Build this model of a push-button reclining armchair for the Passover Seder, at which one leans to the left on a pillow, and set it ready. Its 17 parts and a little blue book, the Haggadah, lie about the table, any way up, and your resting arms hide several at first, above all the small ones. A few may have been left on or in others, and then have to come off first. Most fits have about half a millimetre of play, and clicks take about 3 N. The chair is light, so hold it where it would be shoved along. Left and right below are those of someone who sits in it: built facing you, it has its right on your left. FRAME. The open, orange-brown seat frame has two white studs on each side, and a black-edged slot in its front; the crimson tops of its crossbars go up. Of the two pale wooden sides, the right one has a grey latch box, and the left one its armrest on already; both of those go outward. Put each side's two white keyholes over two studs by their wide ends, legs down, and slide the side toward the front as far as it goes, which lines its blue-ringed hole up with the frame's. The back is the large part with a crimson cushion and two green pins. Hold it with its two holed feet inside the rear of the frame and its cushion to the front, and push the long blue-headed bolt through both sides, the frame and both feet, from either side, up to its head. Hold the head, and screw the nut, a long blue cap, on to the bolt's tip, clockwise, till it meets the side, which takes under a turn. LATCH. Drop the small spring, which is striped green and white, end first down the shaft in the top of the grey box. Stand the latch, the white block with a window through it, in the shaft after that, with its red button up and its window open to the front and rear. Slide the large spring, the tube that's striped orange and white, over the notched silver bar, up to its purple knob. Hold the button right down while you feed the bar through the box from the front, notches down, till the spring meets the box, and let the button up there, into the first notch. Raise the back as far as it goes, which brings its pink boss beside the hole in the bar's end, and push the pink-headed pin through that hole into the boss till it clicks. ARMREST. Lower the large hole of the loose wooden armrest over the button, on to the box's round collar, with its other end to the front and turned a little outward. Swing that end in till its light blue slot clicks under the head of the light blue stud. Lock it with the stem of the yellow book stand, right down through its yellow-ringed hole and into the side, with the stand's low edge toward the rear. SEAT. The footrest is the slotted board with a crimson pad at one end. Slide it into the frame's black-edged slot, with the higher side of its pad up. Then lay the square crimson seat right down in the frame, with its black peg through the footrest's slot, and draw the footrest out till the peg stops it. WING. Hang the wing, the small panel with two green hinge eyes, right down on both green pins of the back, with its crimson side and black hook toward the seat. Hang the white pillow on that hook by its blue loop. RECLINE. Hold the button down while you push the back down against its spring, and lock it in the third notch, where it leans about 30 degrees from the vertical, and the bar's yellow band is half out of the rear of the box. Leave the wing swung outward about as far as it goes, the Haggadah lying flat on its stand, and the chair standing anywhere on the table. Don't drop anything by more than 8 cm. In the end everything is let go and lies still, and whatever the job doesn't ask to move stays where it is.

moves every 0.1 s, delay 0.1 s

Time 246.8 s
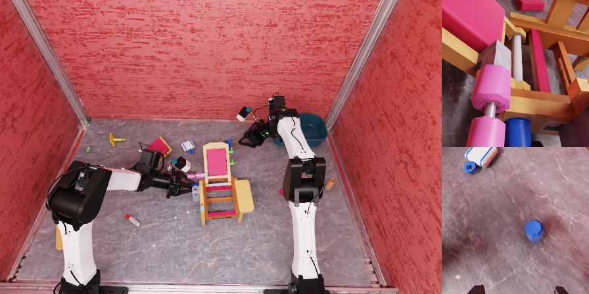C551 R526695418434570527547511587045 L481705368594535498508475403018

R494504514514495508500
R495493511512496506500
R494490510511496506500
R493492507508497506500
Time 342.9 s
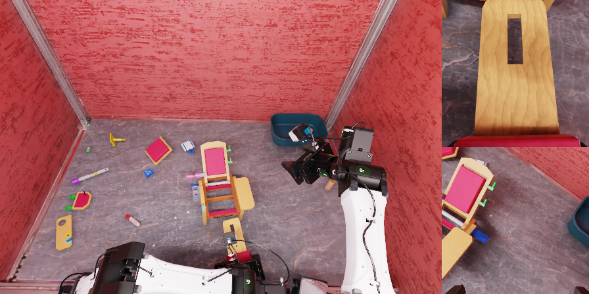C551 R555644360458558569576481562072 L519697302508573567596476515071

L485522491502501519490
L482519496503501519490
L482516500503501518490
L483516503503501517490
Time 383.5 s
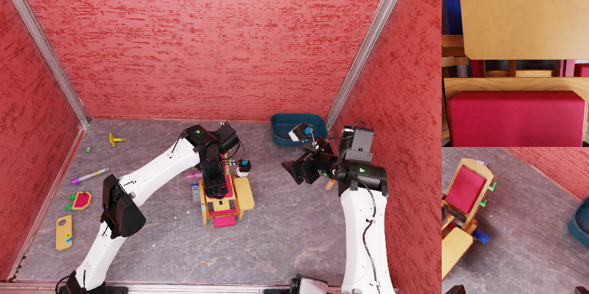C551 R555644360457558569576482562072 L503681355522598500516496401077

L505484495502501495490
L503493498
hold
L500505501
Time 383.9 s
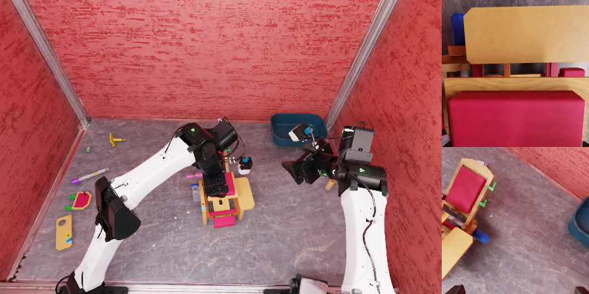C551 R555644360457558569576482562072 L504675353528596502514498401077

L499505501
L499505501
L499505501
L499503501
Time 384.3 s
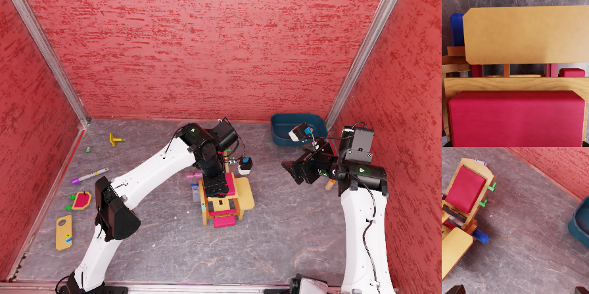C551 R555644360457558569576482562072 L504676353528596502514497401077

L500502501
L500502501
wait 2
L499508501
L498514502501499501490
L498519502
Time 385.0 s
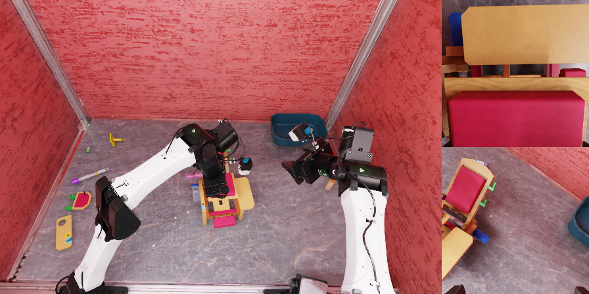C551 R555644360457558569576482562072 L504678353527596501514497401077

L499513503503499499490
L501505505506499496490
L502501506507499495490
L503501506507499495490
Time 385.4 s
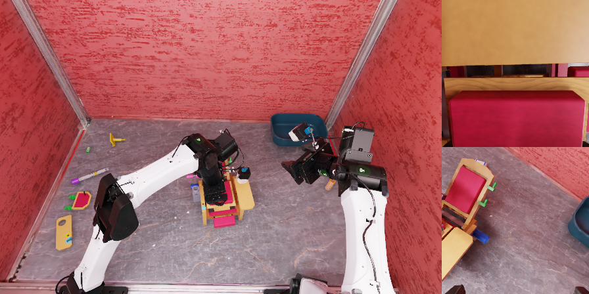C551 R555644360457558569576482562072 L503688352524597498514495401077

L504503506507499496490
L503500505506499497490
L503499506506499497490
L503497506506499496490
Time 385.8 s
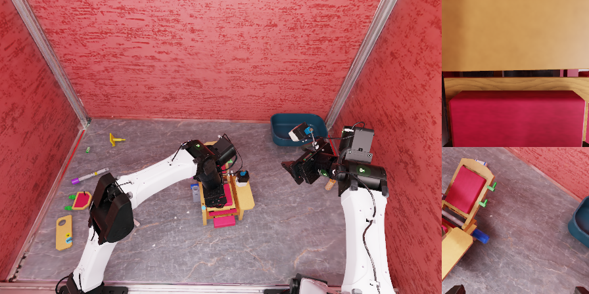C551 R555644360457558569576482562072 L503693353525597500514497401077

L502497505505499497490
L502494504505499497490
L502494504505499497490
L501496503505499498490
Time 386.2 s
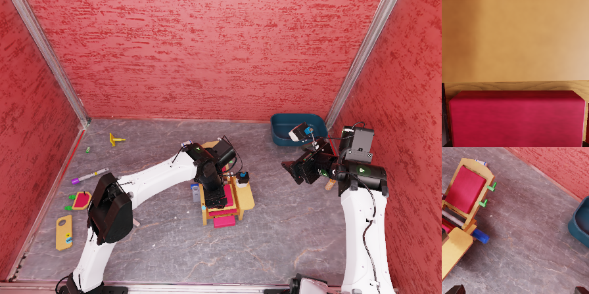C551 R555644360457558569576482562072 L504695353527596502514498401077

L501497503504499498490
L502496503504499498490
L502493503504499498490
L501492502504499498490
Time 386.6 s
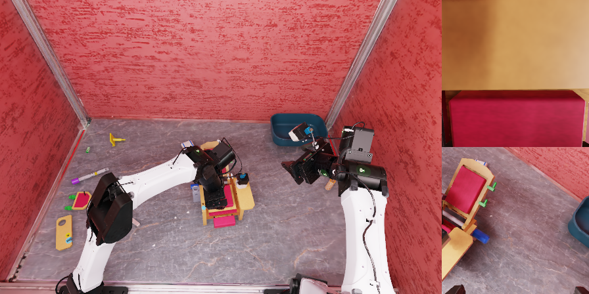C551 R555644360457558569576482562072 L504697354528596503515499401077

L501491501504499498490
L500490501503499499490
L500489501503499499490
L501488501503500499490
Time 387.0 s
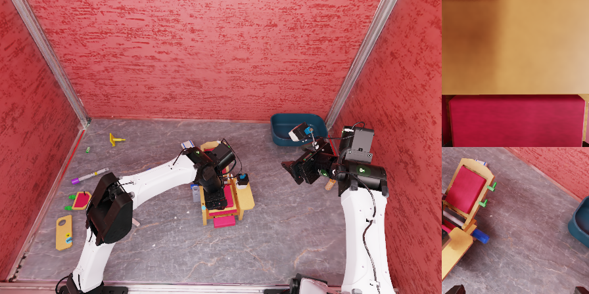C551 R555644360457558569576482562072 L504698354528596504515499401077

L501489501503500499490
L501492501
L500496501
hold
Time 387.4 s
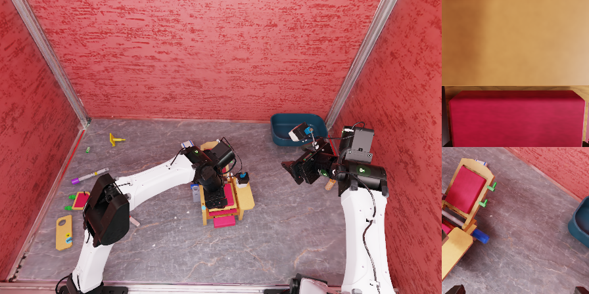C551 R555644360457558569576482562072 L505695354529595506515502401077

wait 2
L500502501
L501504500
L501506500500500499490
L501508501
L500510500
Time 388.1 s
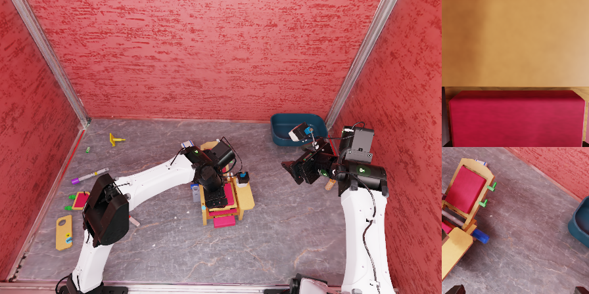C551 R555644360457558569576482562072 L505695354530595507515502401077

L499510500500500499490
L499509500
L499506500
L500503500
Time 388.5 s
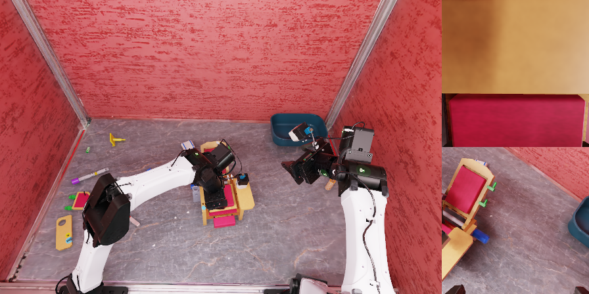C551 R555644360457558569576482562072 L505697354530595507515503401077

L500502500
L499502499
L499502499
L500502499
L500502499
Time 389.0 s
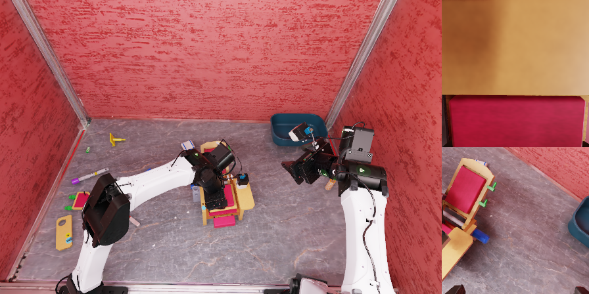C551 R555644360457558569576482562072 L505697354530595507515503401077

hold
hold
L500501498
L500501497
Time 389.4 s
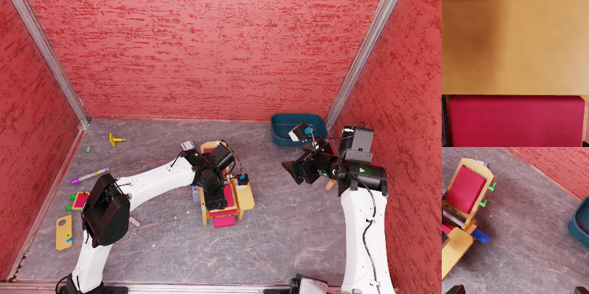C551 R555644360457558569576482562072 L505698354531595508515503401077

L499501496
L498501495
L497502495
L496502495
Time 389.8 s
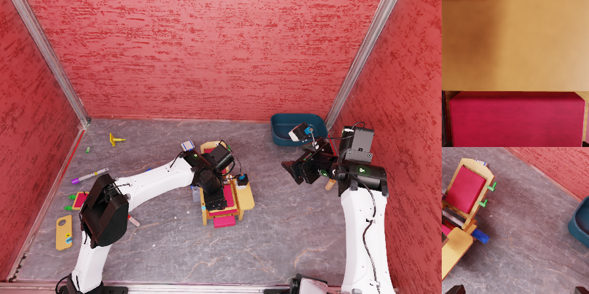C551 R555644360457558569576482562072 L505697354532595508515503401077

L497502496
L497502496
L497503496
L496503497
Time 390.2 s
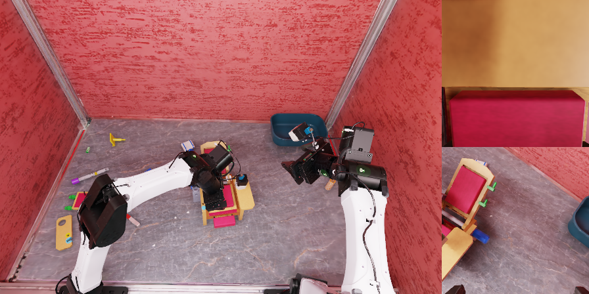C551 R555644360457558569576482562072 L505697354532594508515504401077

L496503497
L496503497
L497503496
L497503496
L497502497
L496502497
L497502497
L498502497
L498502498
L498502498
L498502498
L498502498
L498502498
L498502498
L498501498
L498501498
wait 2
L500502500
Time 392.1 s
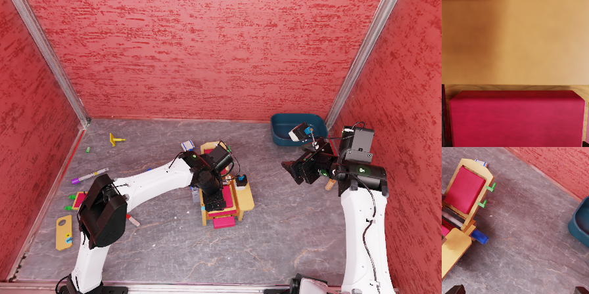C551 R555644360457558569576482562072 L504698353531595508515503401077

L501503501
L501504501
L501505501
L501505501
L501505501
L501505501
L501506501
L500506502499500501490
L500506502498500501490
L500507502497500502490
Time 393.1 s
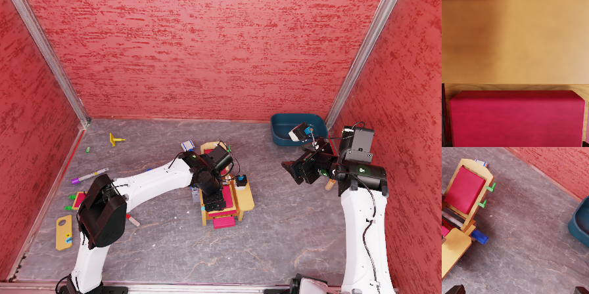C551 R555644360457558569576482562072 L504698353531595508515503401077

L501507502497500502490
L501507502496500502490
L501508502496500502490
L501508502496500502490
L501508502496500503490
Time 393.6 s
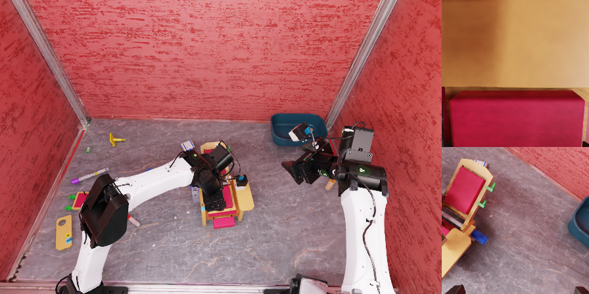C551 R555644360457558569576482562072 L504698353530595506515501401077

L501507502496500502490
L501507502497500502490
L501506502
L501506502
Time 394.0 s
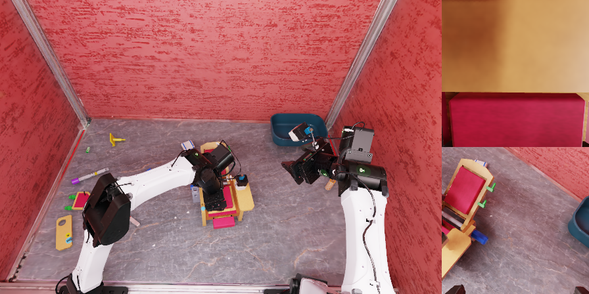C551 R555644360457558569576482562072 L504698353529596504515500401077

L501506502
L501505502
L501505502
L501505502
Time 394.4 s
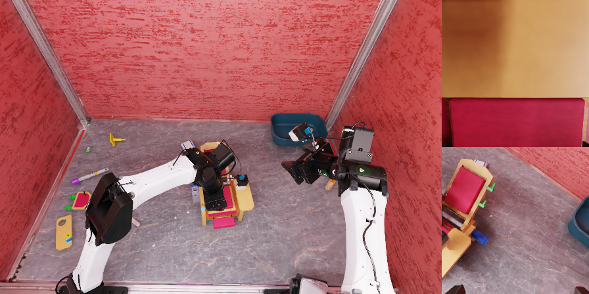C551 R555644360457558569576482562072 L504699353528596503515498401077

L501504502
L501504502
L500504502
L500504501
L500504501
L500504501
L500504501
L500504501
L500504501
L500503501
L500502501
hold
L500501500
L500501500500500500514
L500501500500500500513
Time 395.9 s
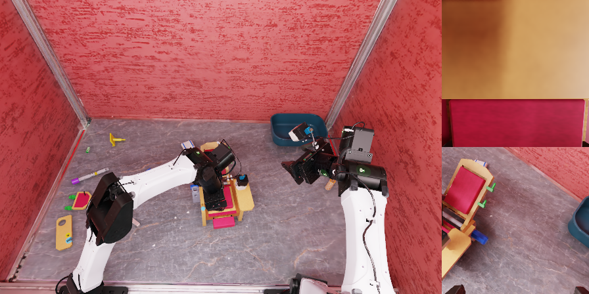C551 R555644360457558569576482562072 L504699353528596502515498401077

L500501500500500500510
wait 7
L498493499
L496486498
R495503499498500501500 L493473498
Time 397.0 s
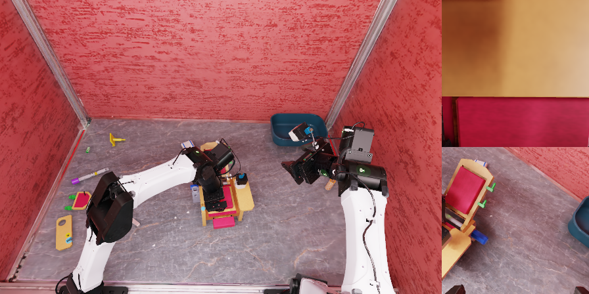C551 R555644360457558569576482562072 L504699354529596502516497401088

R490506498496500502500 L490460498
R486511497492502502500 L491447506502499498500
R483515496489503502500 L493436515505497494500
R486517497489505502500 L493440516506497494500
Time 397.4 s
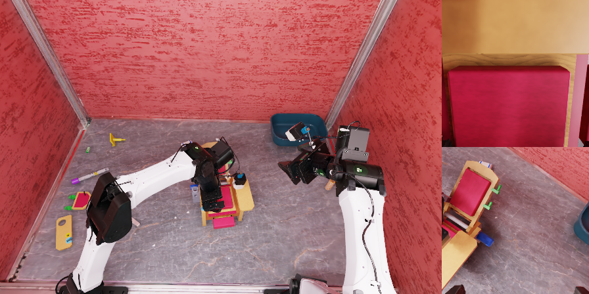C551 R552644359456559567575484564072 L501693352524597499516495401088

R486521496486507502500 L484451524505493493500
R484524495484508502500 L476459531505490492500
R482526494483509502500 L474461537506488491500
R480529492482511501500 L473466540508486489500
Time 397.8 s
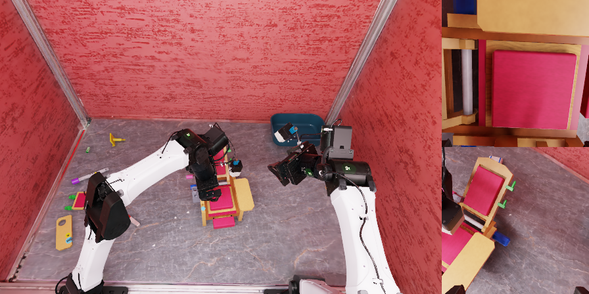C551 R545648358455565562577493563072 L496685357525597501522495403088

R480530491482512499500 L475469541510486487500
R479531490481513499500 L475474541511486486500
R488524494485512498500 L484469533511490486500
R489526491486513497516 L484465535514490485460
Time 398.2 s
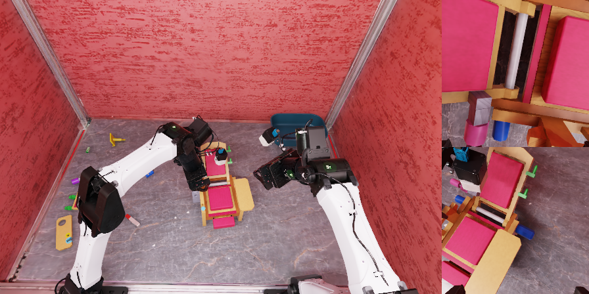C551 R536653356457572555580502560072 L487687366525597503534494406088

R486527486486514496516 L482464538516489485460
R479531481485514495509 L476467540515487485466
R488525487488513496500 L482465537515489486486
R491525487490515494500 L482466537516489487493
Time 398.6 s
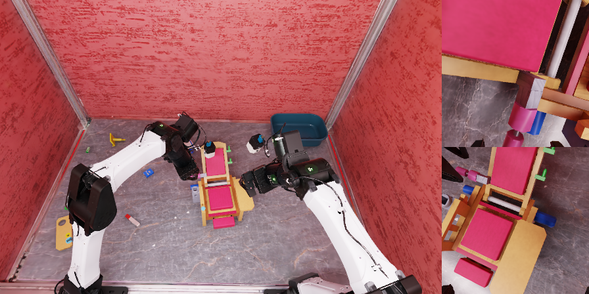C551 R529660352461579548584509553087 L480689373529595508543495410043

R489527483491516493500 L481466536517489487500
R483531477490517492500 L475467539517488486500
R489525483492515493500 L479465537517490488500
R494524485495517493500 L475468539517489489500
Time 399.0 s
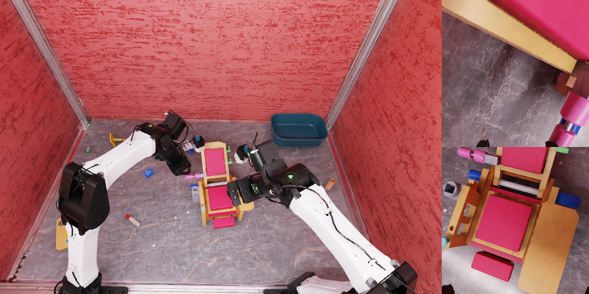C551 R520667344469585542589511545087 L471692380532593516554495416036

R494523482498518492500 L476468538517489488500
R490526475499518491500 L472469540518488488500
R494519483501515493500 L478464536517490489500
R498521488503516494500 L476461537519490489500
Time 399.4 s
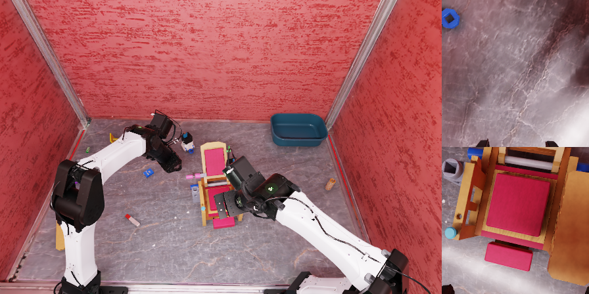C551 R513674336477589540593508535087 L462697387533592522563496422036

R499525488505516494500 L475462538520490489500
R494530483507516494500 L469466539520488489500
R494521489507513496500 L474463536519490491500
R499521499507512498500 L473461536519490491500
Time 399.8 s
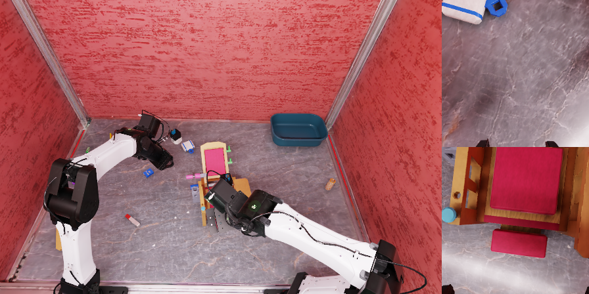C551 R510682328486590542596502527087 L453700393534590529571496430036

R502523505507510499500 L473462537520490491500
R503530503507508498500 L467466537520489491500
R502523503506506498500 L471464534519491492500
R500518507506505500500 L469463534520490493500
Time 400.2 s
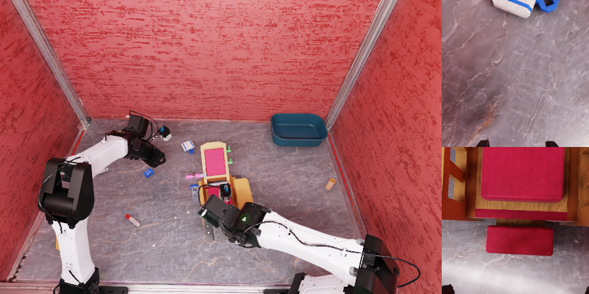C551 R510690326491589545598500520087 L444702398533587537578497437036

R500515512506505500500 L468464533520490493500
R501519512506504499500 L462468533520489493500
R502515510505503498500 L468464531519491494500
R502512510504503499500 L466464530520490495500
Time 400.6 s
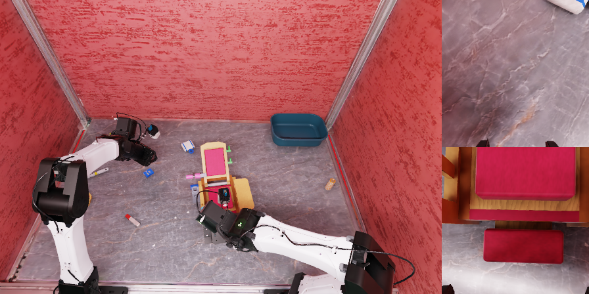C551 R509695327491588546598500518087 L435704402532584543583497444036

R501508511504502499500 L465466528520490495500
R502511512504502499500 L458470526520489495500
R504510510503502498500 L464465526519491496500
R505507507503501497500 L462462525520491496500
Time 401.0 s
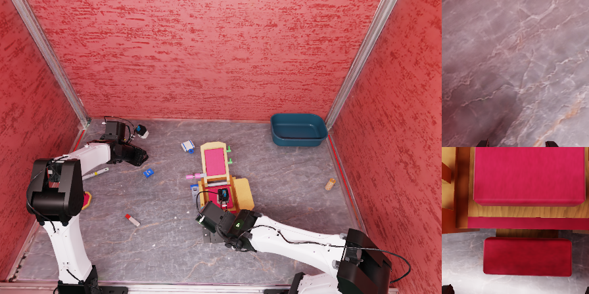C551 R508699329490587548599502517087 L423707405529581551589497455036

R504503506503501497500 L462463523521491496500
R505503505503501497500 L456468519521490496500
R505503504503501497500 L462464520520491497500
R506503504502501497500 L461460521521491499500
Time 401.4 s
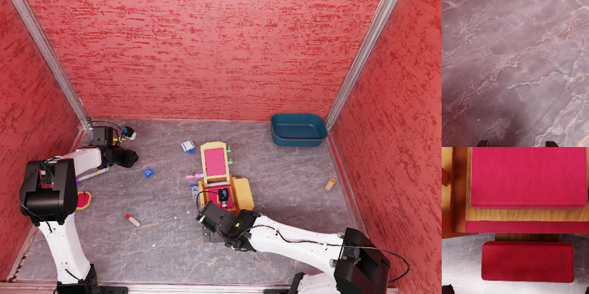C551 R508699329490587548599502517087 L414710405526578557592496462036

R506503504502501497500 L460458520522491499500
R505502503502500497500 L454462515522490499500
R503501502 L460460516520492500500
R502500501 L458457516521491500500
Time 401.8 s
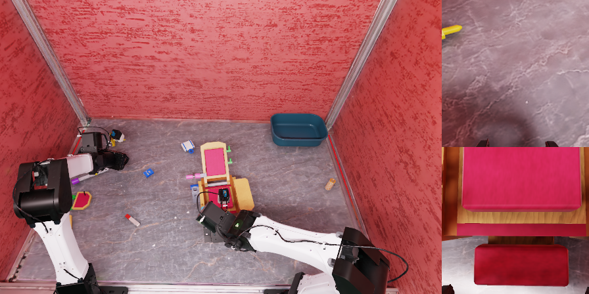C551 R509700330492587549599499516087 L402713404521575563596496473036

L458456515522491501500
L453460510522490501500
L459458511521492502500
L457456513522492503500
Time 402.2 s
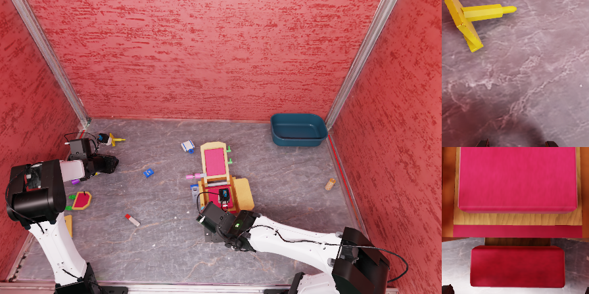C551 R509700330493586550599498517087 L393715403516572568598495481036

L456457512522492503500
L451459509522491503500
L447461507521490503500
L451463507520491504500
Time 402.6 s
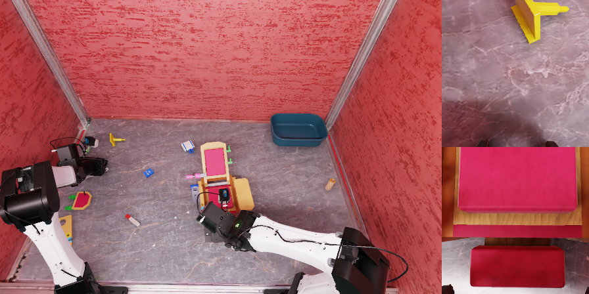C551 R509700330493586550599498517087 L382715401510566574599496490036

L459465508519492504500
L469468510517495504500
L473470512516496504500
L474470514515497504500
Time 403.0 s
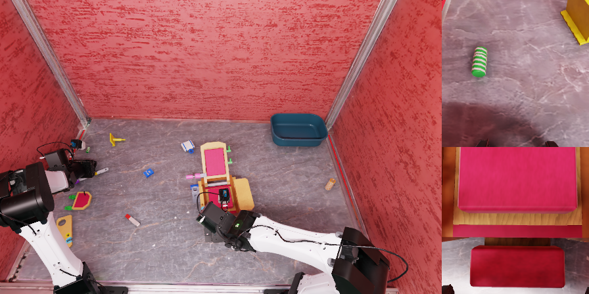C551 R509700330493586550599498517087 L371715400502561579600496500036

L474470514514497504500
L474470514514497505500
L478472516512497505500
L481473518511498504500
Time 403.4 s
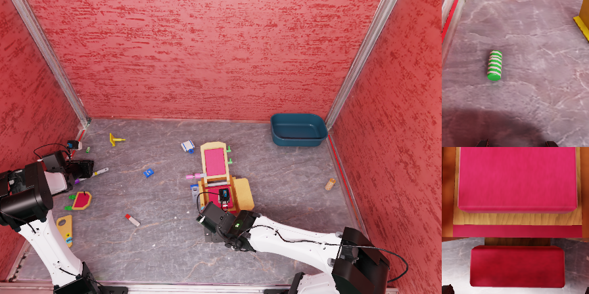C551 R509700330493586550599498517087 L368715400501558581600496502036

L483474519510498504500
L485476519510498504500
L487476516509498504500
L487476514508498504500
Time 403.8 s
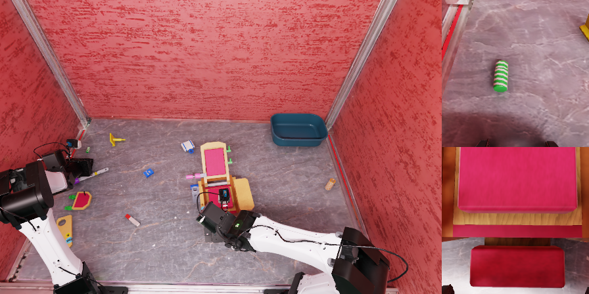C551 R509700330493586550599498517087 L366715403500556583600497502036

L487476511508498503500
L488476511508498503500
L488476511507498503500
L488476511507498504500
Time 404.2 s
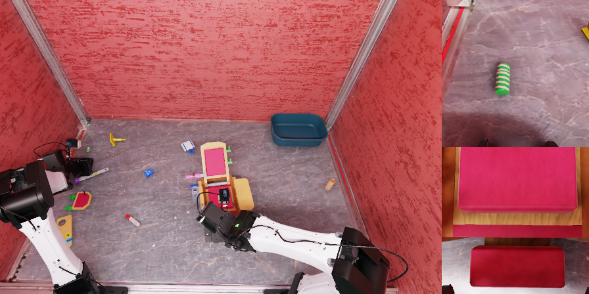C551 R509700330493586550599498517087 L366715403500555583600496503036

L488477510507499504500
L491479508507499503500
L494483506506500503500
L495486504505500502500
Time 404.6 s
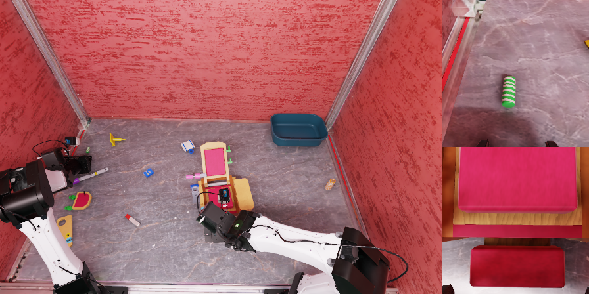C551 R509700330493586550599498517087 L365713405498553585600498504036

L496488503503500502500
L497490502
L498492501
L500494500
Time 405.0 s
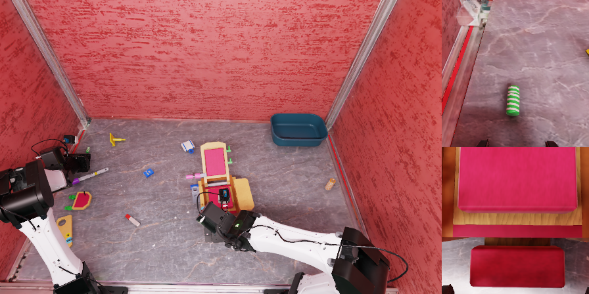C551 R509700330493586550599498517087 L364711406497551586600499504036

L500494500
L500494500
L500495500
L501496500
hold
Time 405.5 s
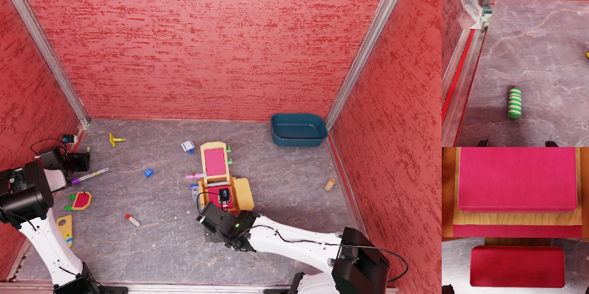C551 R509700330493586550599498517087 L363710406497550586600499504036

hold
hold
L501502500
L501502500
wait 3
L501502500
hold
R499503502 L500504505500501499500
R499506504 L499506510
R498508505 L498509515500502499500
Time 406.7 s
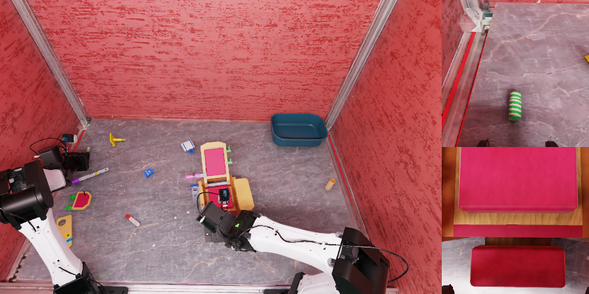C551 R509700330493586550599499517087 L363709407497549587600499504036

R498510507 L499517516
R497512507 L501528513496501498500
R497513507 L502532509495501497500
R498511505 L503529506495500498500
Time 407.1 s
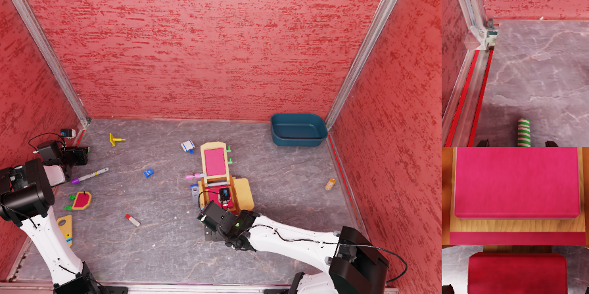C551 R509702332492586550599499516087 L361707412497546589600500503036

R498510505 L504525506496500498500
R498510506 L505523507496500498500
R498511506 L503523507496500498500
R498512506 L503524506496500498500
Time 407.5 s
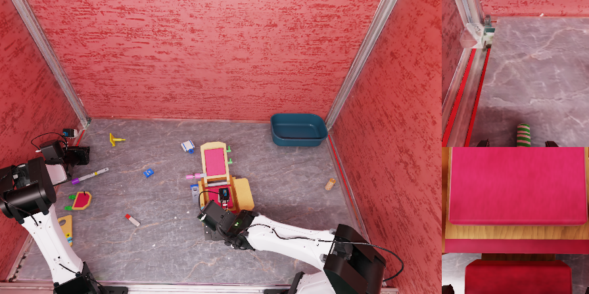C551 R509704333492586550599500516087 L361709415498547588600500502036

R498512506 L503526504496499498500
R498511505 L503525503496499498500
R499509504 L504524501496499498500
R499507502 L503521501496499498500
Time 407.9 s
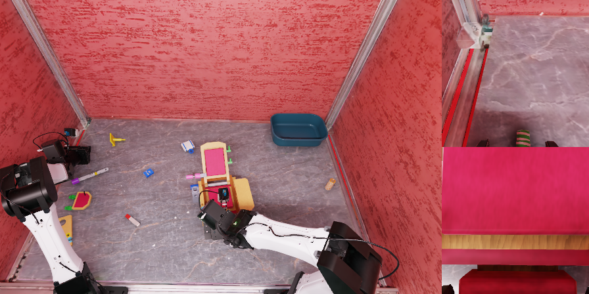C551 R509705334492586550599499516087 L361711416498547588600500502036

R499506502 L502519500497499499500
R499506502 L502519500497499499500
R500506501 L502520500496499498500
R500505501 L502517500497499499500
